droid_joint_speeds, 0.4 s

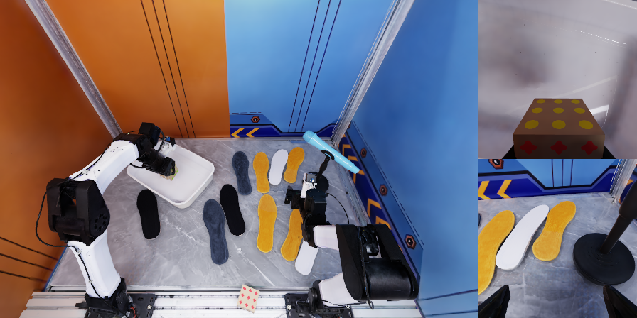R joints 1 89 21 43 5 3, 381 -313 81, 91 -8 -41, -9 -100 -1, 92. L joints -6 116 100 -57 5 14, 450 235 119, 28 -12 -95, -35 -94 1, 54. Camera -61 -64 788, 65 0 -76, 0 -100 -1

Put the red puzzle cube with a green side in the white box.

[0.00, 0.00, 0.00, 0.00, 0.00, 0.00, 0.00, 0.02, 0.13, -0.17, 0.29, -0.01, -0.01, 0.85]
